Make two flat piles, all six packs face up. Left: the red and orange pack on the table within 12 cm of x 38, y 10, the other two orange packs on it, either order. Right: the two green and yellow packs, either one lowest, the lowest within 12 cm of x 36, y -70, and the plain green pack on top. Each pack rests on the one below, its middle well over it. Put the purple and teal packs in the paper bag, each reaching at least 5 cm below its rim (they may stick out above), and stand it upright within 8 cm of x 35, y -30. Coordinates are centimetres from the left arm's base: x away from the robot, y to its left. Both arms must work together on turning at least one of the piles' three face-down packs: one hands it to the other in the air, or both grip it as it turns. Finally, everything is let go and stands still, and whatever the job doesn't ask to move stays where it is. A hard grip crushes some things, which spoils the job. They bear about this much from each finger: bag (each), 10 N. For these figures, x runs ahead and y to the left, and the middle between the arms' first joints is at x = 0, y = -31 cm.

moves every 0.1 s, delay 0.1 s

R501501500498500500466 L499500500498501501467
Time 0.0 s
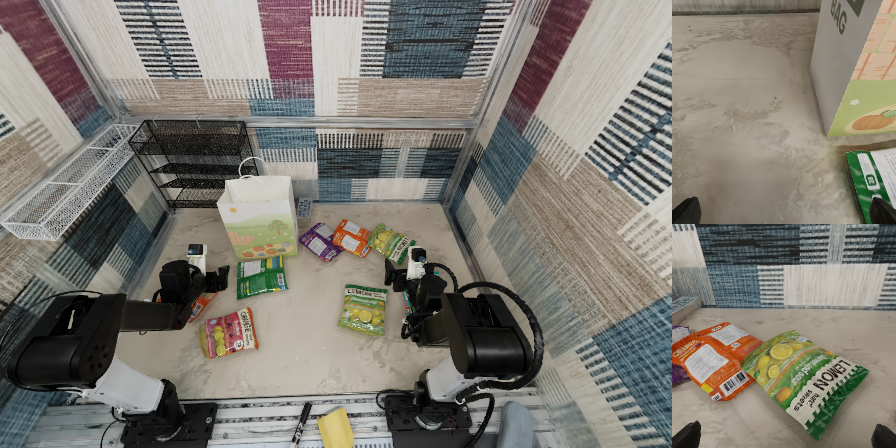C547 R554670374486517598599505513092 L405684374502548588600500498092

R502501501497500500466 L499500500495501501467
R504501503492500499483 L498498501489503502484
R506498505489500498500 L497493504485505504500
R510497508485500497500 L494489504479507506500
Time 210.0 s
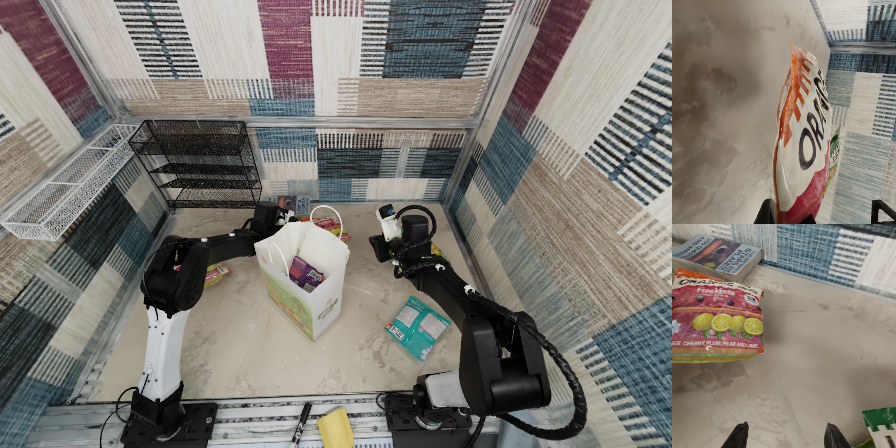C547 R534656384464552578591500542041 L485674403580544540541410517011

L453467505505490538500
L452474501505494540500
L451479498505498542500
L454484495506504542500
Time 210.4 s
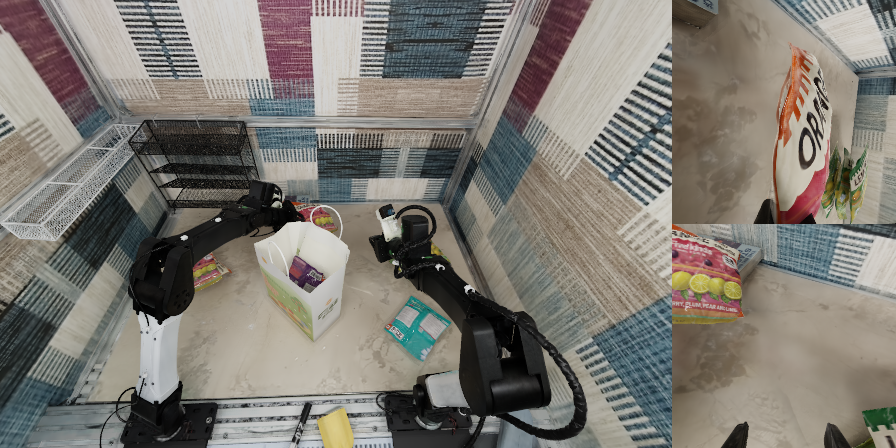C547 R534656384464552578591500542041 L476663407560563549566426513011

L456487493507509541500
L460496491507515541500
L462504490505519541500
L467509492506522539500
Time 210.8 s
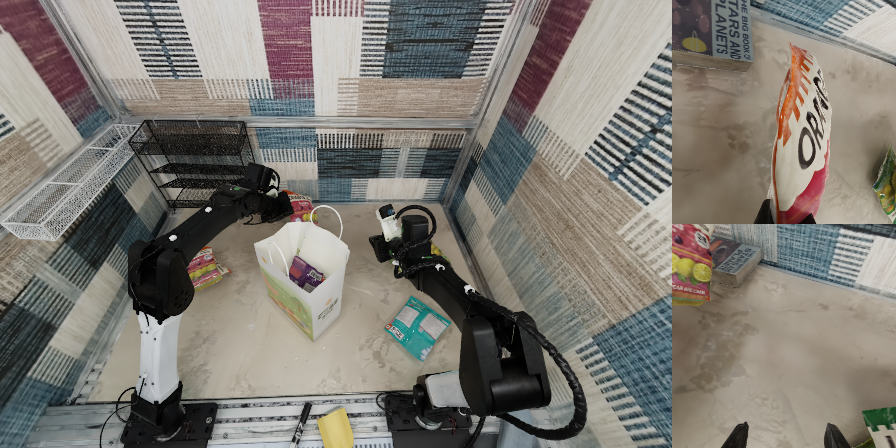C547 R534656384464552578591500542041 L467655407542574553587451498011

L471513494506524538500
L476516495507526536500
L480514498508528534500
L486510500510530531500
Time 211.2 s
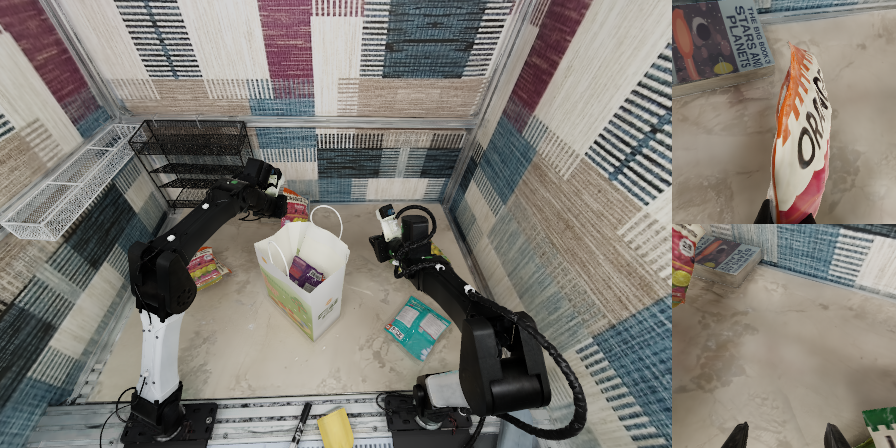C547 R534656384464552578591500542041 L462655406532580551594481472011

L490507502511531529500
L494505503512532527500
L497505505513533526500
L501504508515533524500
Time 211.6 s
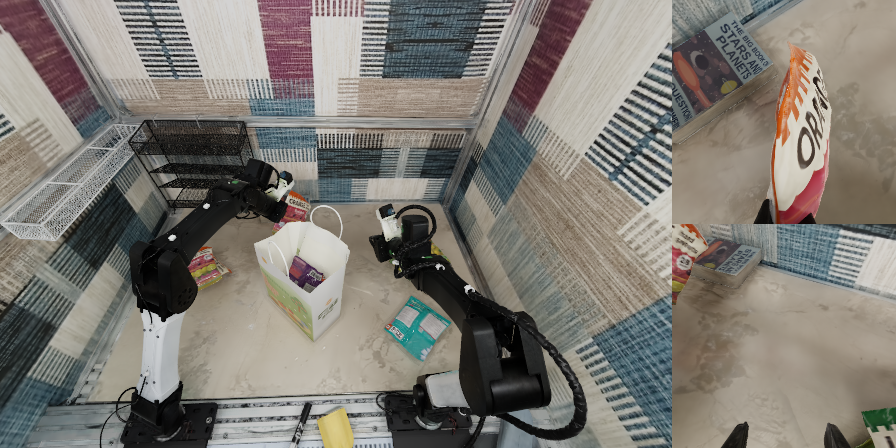C547 R534656384464552578591500542041 L461656407529581551582507443011

L505504511517533522500
L509504514519533519500
L512507514520534517500
L516509515521534515500
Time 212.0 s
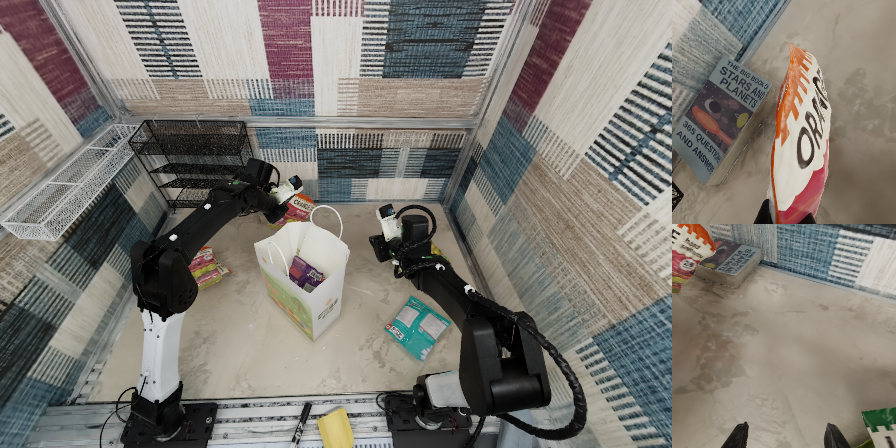C547 R534656384464552578591500542041 L463655410532576556556532424011

L520508516522534514500
L522504518523535512500
L523504519524535511500
L524506518524535509500
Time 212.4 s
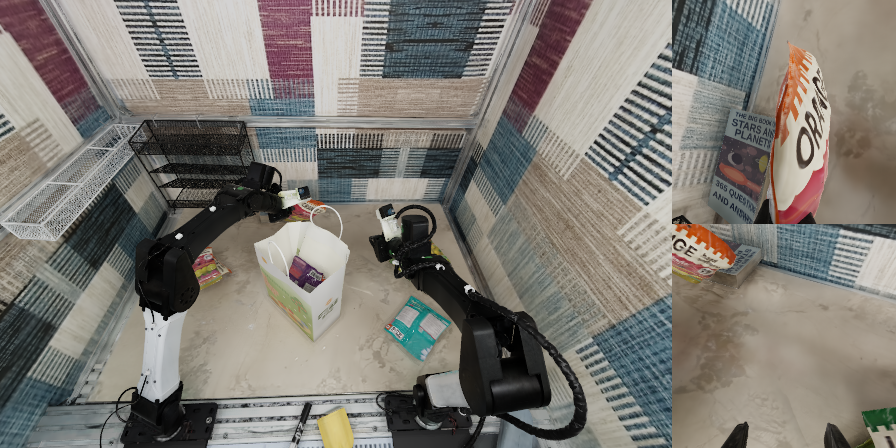C547 R534656384464552578591500542041 L469656414544569558523554419011

L524505518524534508500
L527504517525533505500
L530501516526533502500
L535500514527533498500
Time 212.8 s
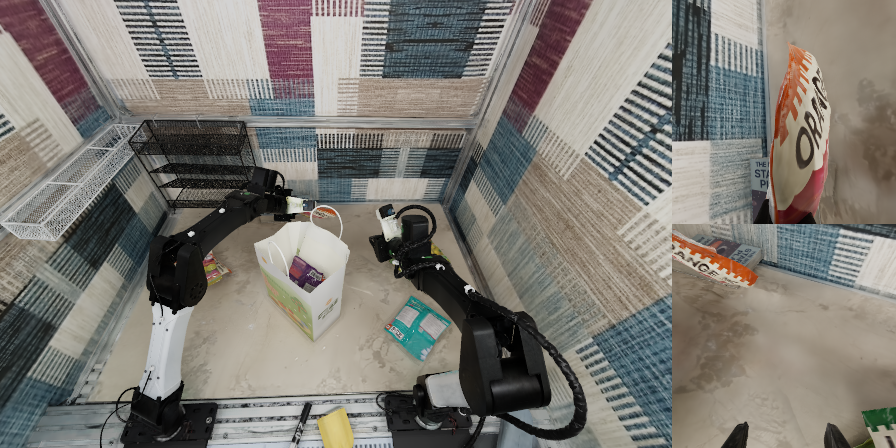C547 R534656384464552578591500542041 L477660418558560554493570429011

L538499512528533495500
L540501510528532491500
L542503507527532489500
L541502505525530488500
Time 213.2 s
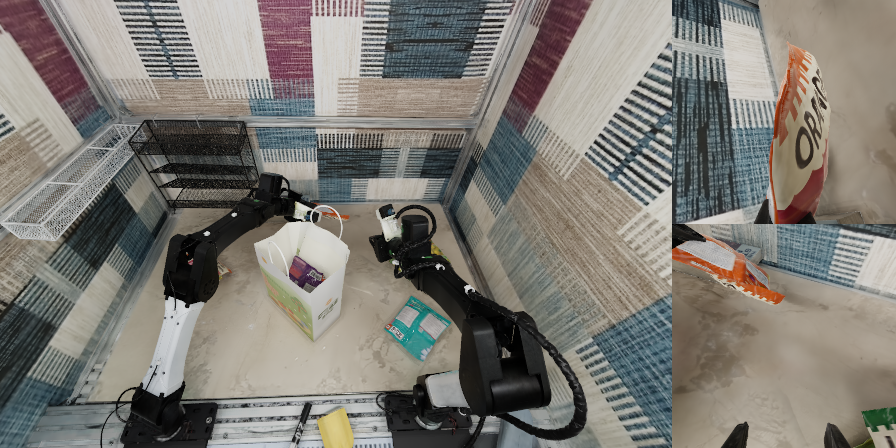C547 R534656384464552578591500542041 L487664422577545546478586453011

L539500503523528488500
L529496500518522490500
L520494497513516492500
L513493495507510495500
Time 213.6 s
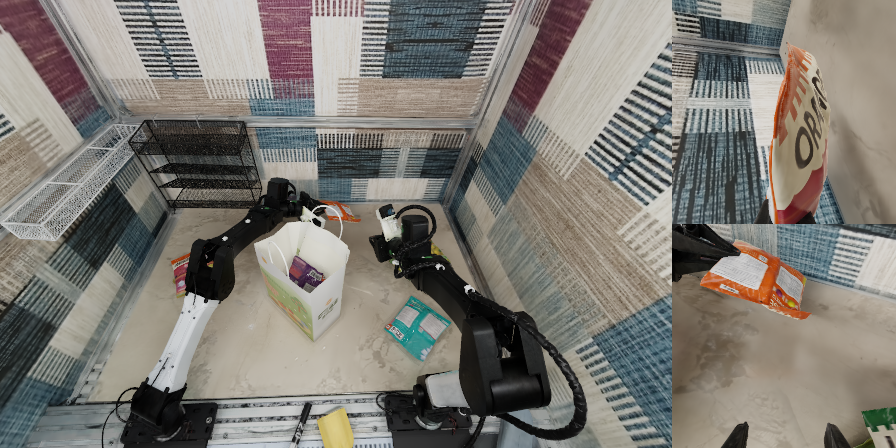C547 R534656384464552578591500542041 L497667426590528533479595477011

L508493495504506497500
L506495497502504498500
L505500497
L504501498
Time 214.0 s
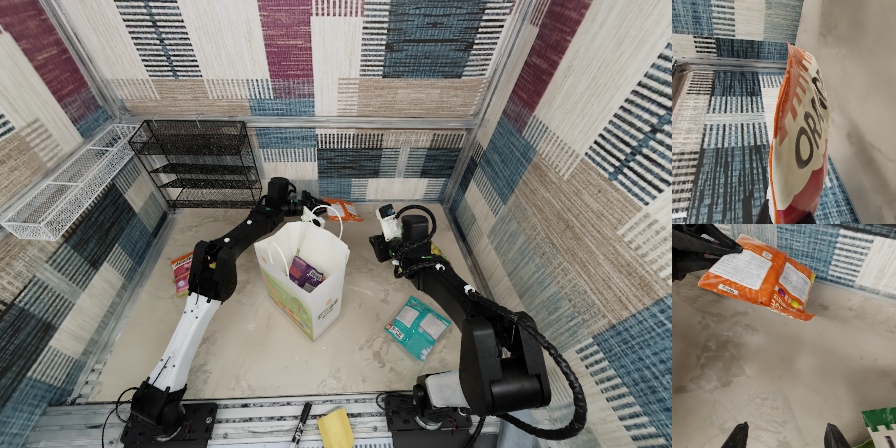C547 R534656384464552578591500542041 L498665425593523529481597484011

L504503498
L503504498
L503505498
L502504498
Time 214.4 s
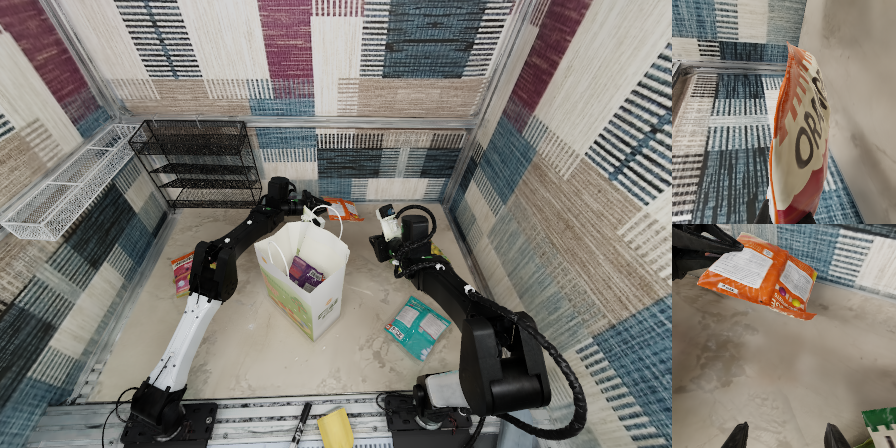C547 R534656384464552578591500542041 L499664425593522528482597486011

L501503499
L500502499
hold
hold
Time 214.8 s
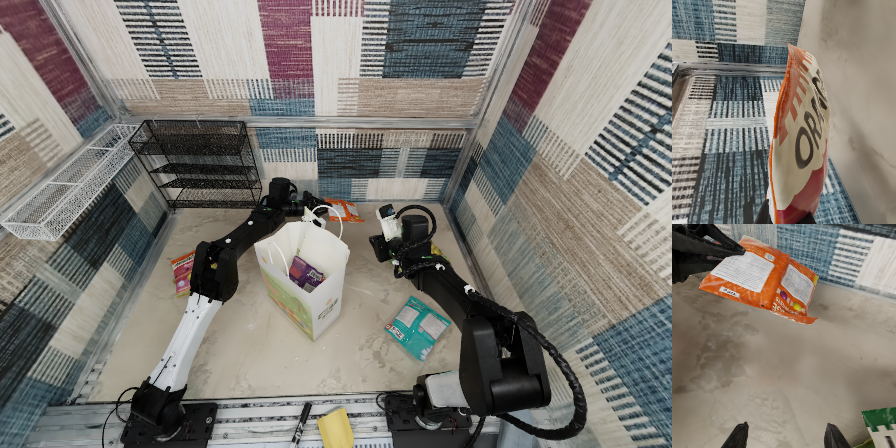C547 R534656384464552578591500542041 L500665424593522528481597485011

hold
hold
hold
hold
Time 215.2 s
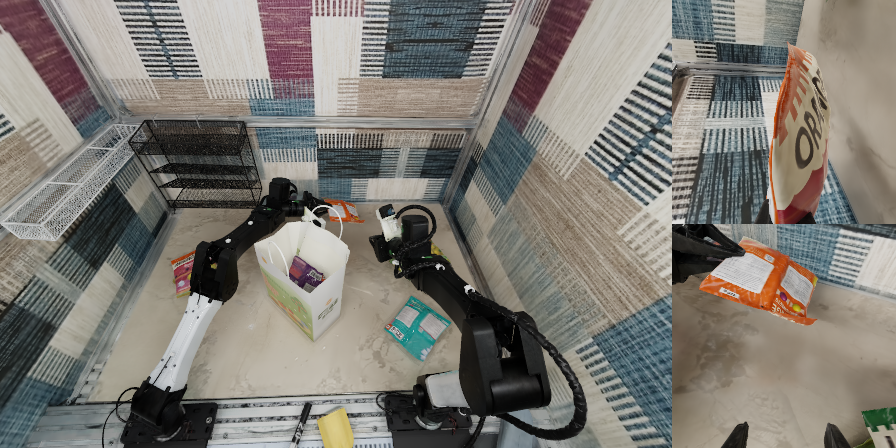C547 R534656384464552578591500542041 L499665424593523528481597484011

L501502499
L502504498500500501500
L506512494501502501500
L509520490501503501500
L511528487502505502500
L512530486504505501500
L506525490505505500500
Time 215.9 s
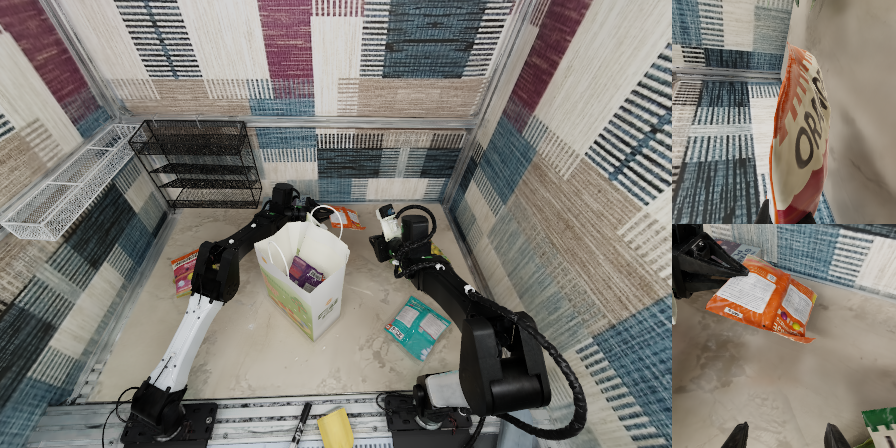C547 R534656384464552578591500542041 L502672421594525525479596482011

L500527493505504500500
L493525497505503500500
L488527499504501500500
L485527500503501500500
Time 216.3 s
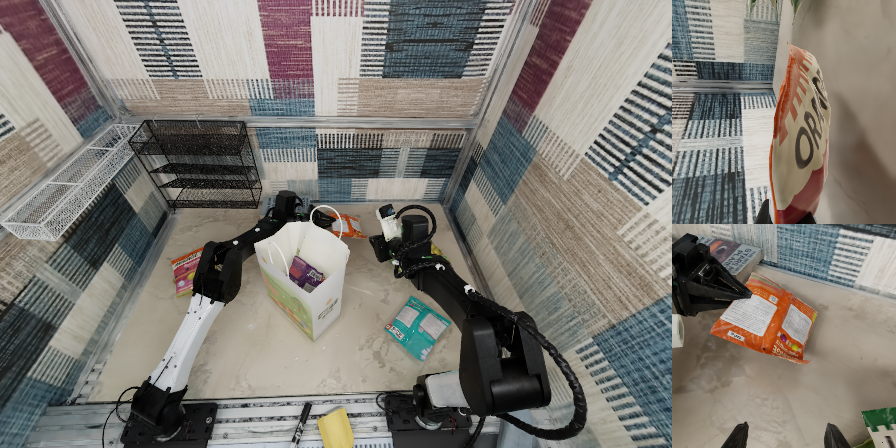C547 R534656384464552578591500542041 L503678418594525522478596485011

L484527501
L483522503503500499500
L484520503503500499500
L486519502503500500500
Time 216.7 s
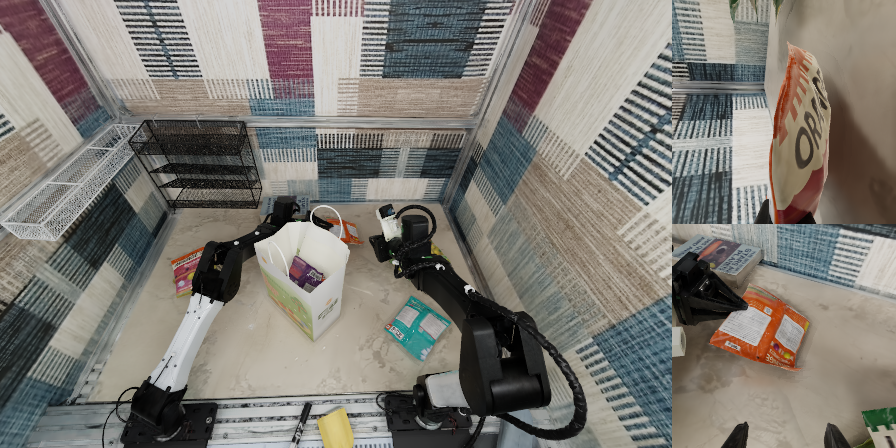C547 R534656384464552578591500542041 L500685418595525521478597486011

L489518500
L491518500
L491518500
L491517500
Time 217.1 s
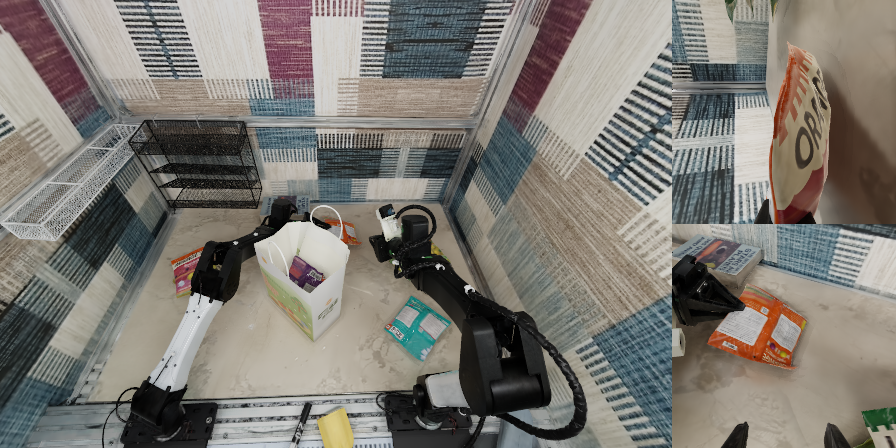C547 R534656384464552578591500542041 L499686418595523521479597489011

L491517500
L492517500
L492517500
L492517500
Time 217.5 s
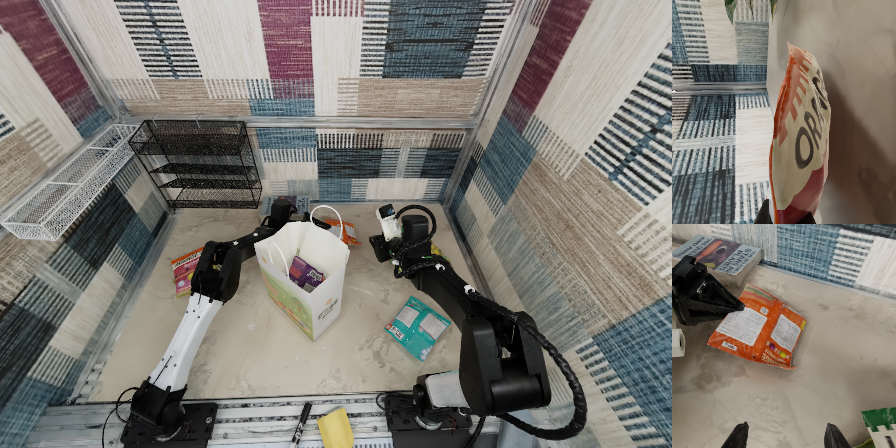C547 R534656384464552578591500542041 L498686418595523521479597490011

L493516500
L494515500497499501500
L496513500497499501500
L497511500497499501500
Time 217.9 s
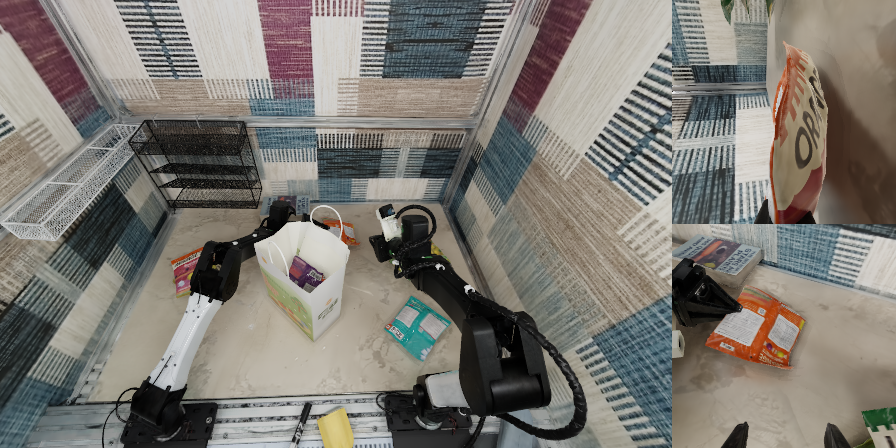C547 R534656384464552578591500542041 L497687418595522521480597491011

L499508500497499501500
L500505500
L501503500
L501502500
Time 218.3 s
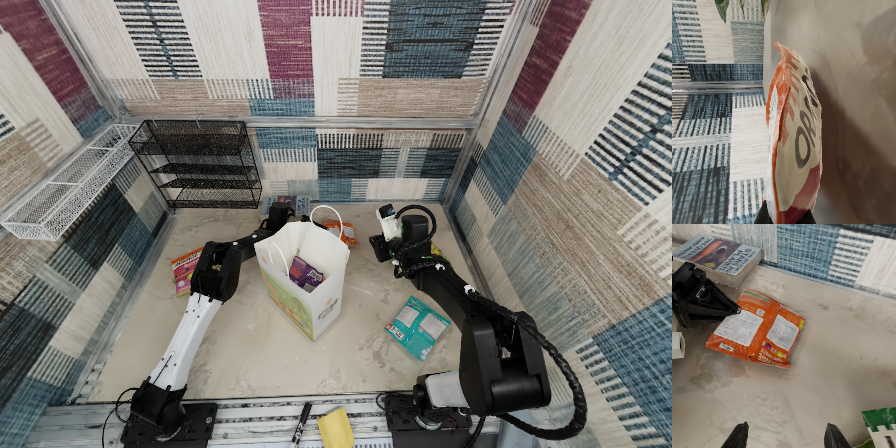C547 R534656384464552578591500542041 L496689418595522521479597490011

L501502500
hold
hold
hold
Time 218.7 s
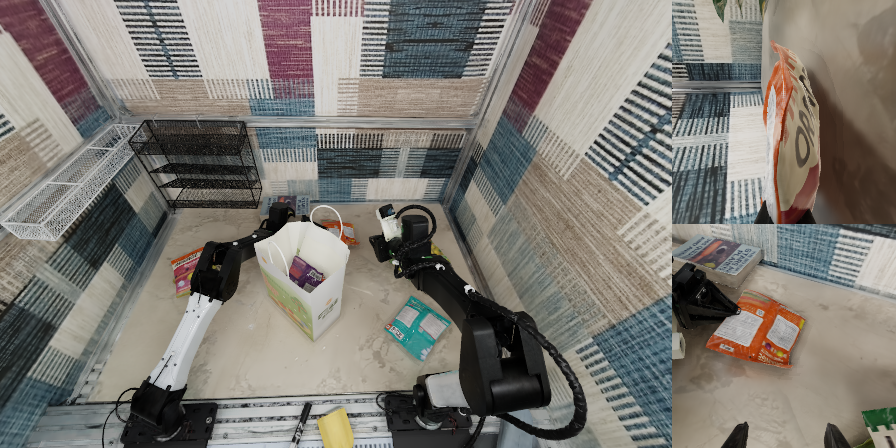C547 R534656384464552578591500542041 L496690418595523521479597489011

hold
hold
L500498501
L500497501
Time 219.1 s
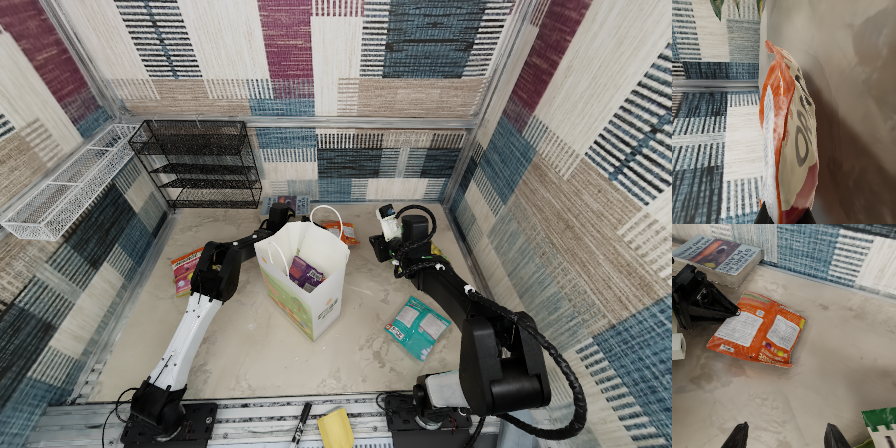C547 R534656384464552578591500542041 L496690418595524521478597488011

L501497501
L501497501
L501497501
L500497501
L500497500501500500519
L500496500501500500519
L501494500502500500511
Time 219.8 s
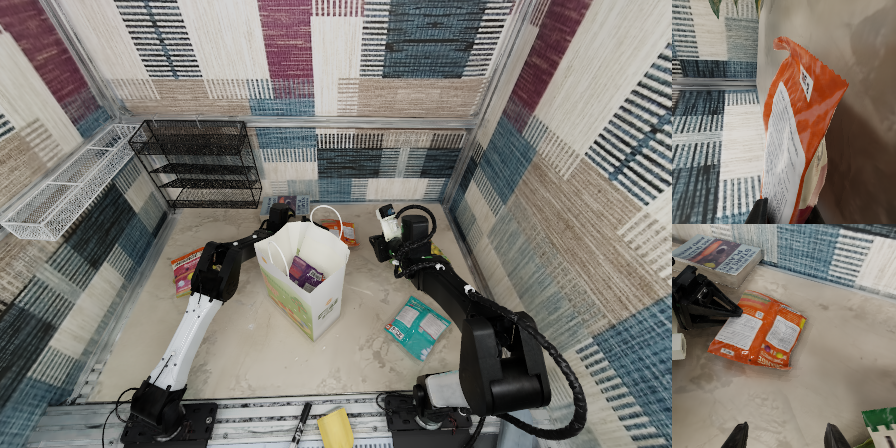C547 R534656384464552578591500542041 L496691418595525522478597486024

L501492500503501499500
L498491500503501499500
L495491499503501499500
R507498504502498496500 L488491497503501499500
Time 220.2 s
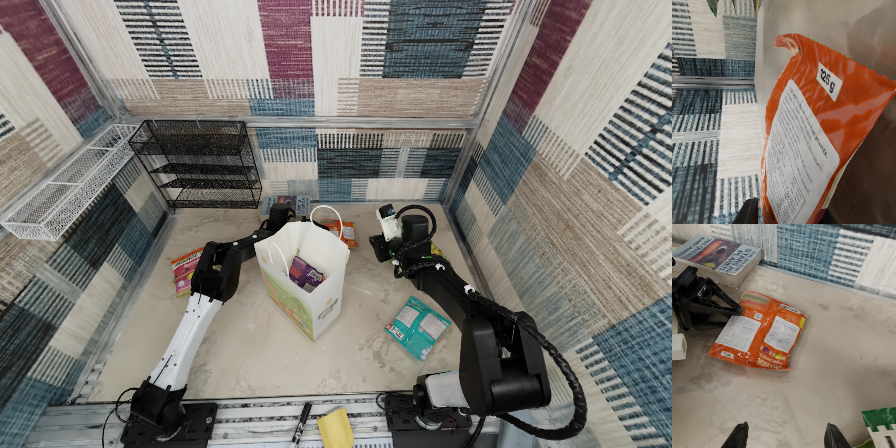C547 R534656384464552578591500542041 L496692418594525522478596485030

R515495509504495493500 L481492494503501499500
R533490520509487483500 L476482494503501499500
R545486528512480475500 L472477494501500500500
R541490529515473467500 L474463494499498501500
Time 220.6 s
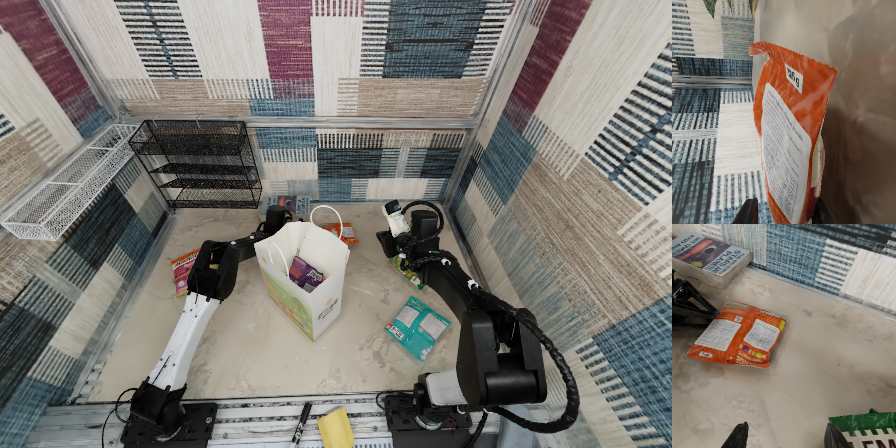C547 R542653389466551579589490544041 L492693417594525522478596484030

R527497526517468463500 L478450492498498501500
R502511517518464461500 L482436490496496501500
R486521512518463460500 L482427491495495501500
R473528509520464460500 L476427489489492501515
